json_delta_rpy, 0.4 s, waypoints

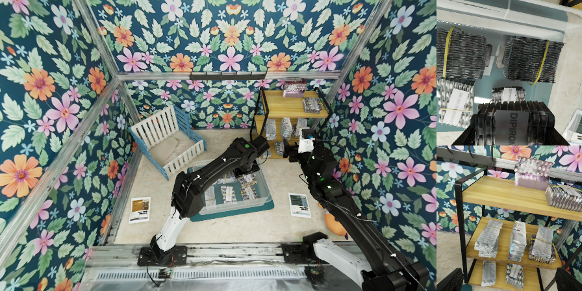R 355 -252 335, 99 0 -13, 2 -99 15, 88. L 310 -54 167, 24 -10 -96, 27 -95 17, 63. Camera -120 73 885, 63 -1 -77, -1 -100 0

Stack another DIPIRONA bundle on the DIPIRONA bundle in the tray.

{"right": {"position": {"x": 48.5, "y": -66.3, "z": 24.3}, "rotation": {"roll": 6.3, "pitch": 2.6, "yaw": -7.5}, "grip": 0.97}, "left": {"position": {"x": -18.0, "y": -19.9, "z": -41.7}, "rotation": {"roll": 7.6, "pitch": 2.1, "yaw": -5.0}, "grip": 0.56}}
